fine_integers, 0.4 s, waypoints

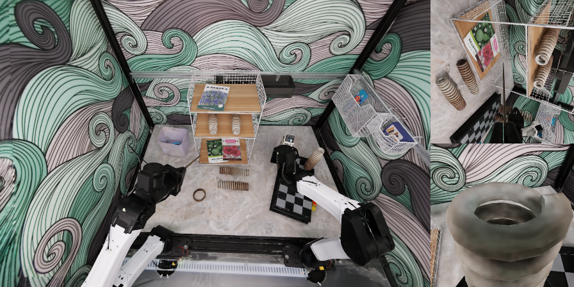R 427 -210 196, 90 -19 -40, -21 -98 0, 47. L 222 224 302, 81 -31 -50, 48 -13 87, 3. Camera -101 60 897, 61 7 -79, 8 -100 -2
42700,-21040,19624,25224,-2657,16471,4696,22220,22450,30186,17566,12744,6850,277

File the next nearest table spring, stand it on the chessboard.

46102,-26191,18182,22674,-5561,16031,2182,20938,23907,26436,18839,14030,6372,0
